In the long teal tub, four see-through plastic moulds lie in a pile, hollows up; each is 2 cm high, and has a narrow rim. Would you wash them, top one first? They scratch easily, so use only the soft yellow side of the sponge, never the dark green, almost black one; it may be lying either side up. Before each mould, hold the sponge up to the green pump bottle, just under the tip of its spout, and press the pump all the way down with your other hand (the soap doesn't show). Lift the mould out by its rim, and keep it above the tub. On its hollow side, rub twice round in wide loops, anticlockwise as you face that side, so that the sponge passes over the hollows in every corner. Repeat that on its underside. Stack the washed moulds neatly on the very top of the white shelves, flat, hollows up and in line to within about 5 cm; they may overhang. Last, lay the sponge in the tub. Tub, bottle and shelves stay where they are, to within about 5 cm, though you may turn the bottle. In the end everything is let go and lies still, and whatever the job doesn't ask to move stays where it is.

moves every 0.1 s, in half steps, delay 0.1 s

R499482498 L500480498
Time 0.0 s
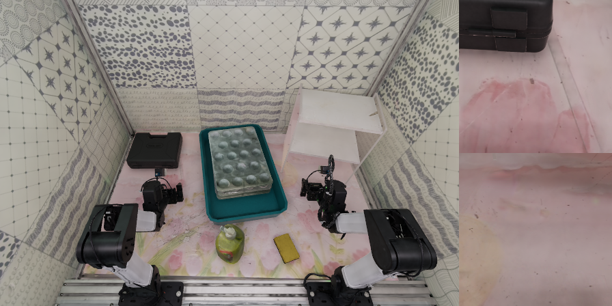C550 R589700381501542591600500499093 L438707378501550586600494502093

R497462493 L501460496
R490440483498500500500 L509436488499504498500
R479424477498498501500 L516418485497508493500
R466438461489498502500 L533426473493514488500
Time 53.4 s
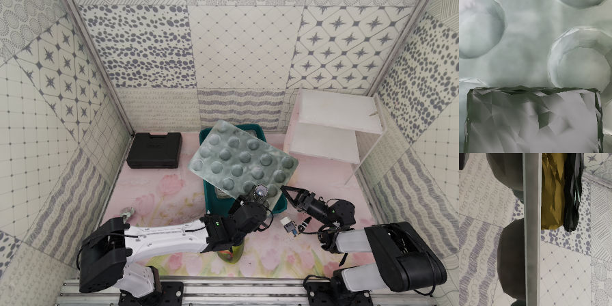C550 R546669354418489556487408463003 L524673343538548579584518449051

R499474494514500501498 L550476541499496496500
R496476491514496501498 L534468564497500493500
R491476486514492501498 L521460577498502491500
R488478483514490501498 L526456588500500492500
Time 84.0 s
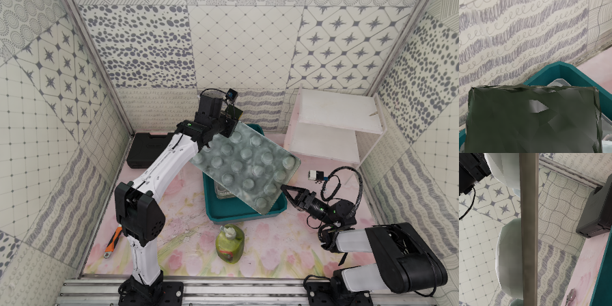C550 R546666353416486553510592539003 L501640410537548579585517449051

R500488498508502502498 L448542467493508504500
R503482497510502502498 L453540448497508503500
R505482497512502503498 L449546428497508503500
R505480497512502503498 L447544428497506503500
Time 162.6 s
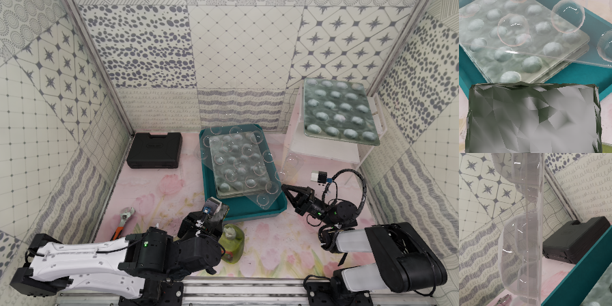C550 R546664352417483553532563571004 L490653320534548581588514454051

R501506502426486544497
R500506502455490526497
R500506502474494514497
R500506502484496507497
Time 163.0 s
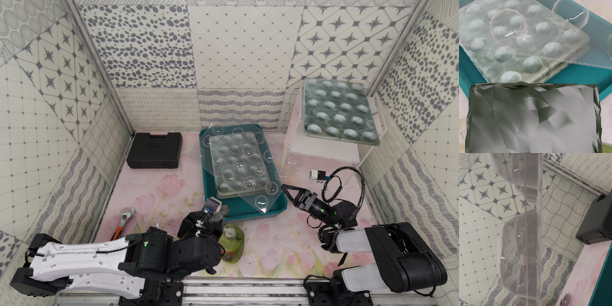C550 R546664352417483553512588546004 L490653320534548581588514454051

R500504500491498504497
R500502500493498503497
hold
hold
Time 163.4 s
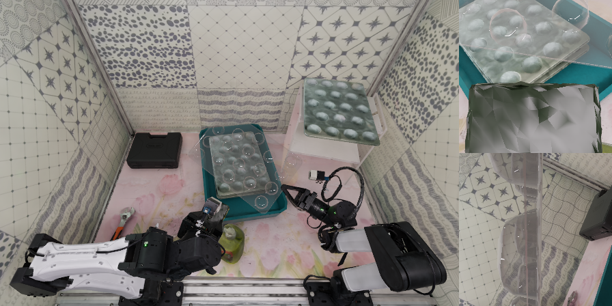C550 R546665352417484553509590542004 L490653320534548581588514454051

hold
hold
hold
hold
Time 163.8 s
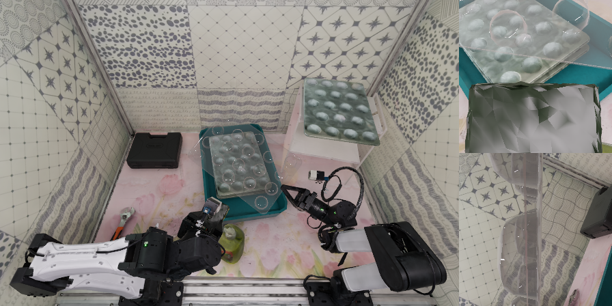C550 R546665352416484552508591541003 L490653320535548581588514454051

hold
hold
hold
R500496500
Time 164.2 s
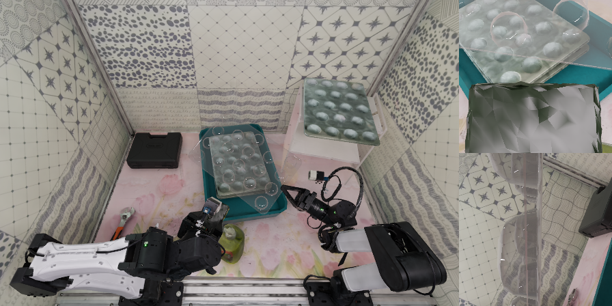C550 R546665352416485553509591540004 L490653320535548581588514454051

hold
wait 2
L499492529
L501486558500502500500
L500482568501504502500
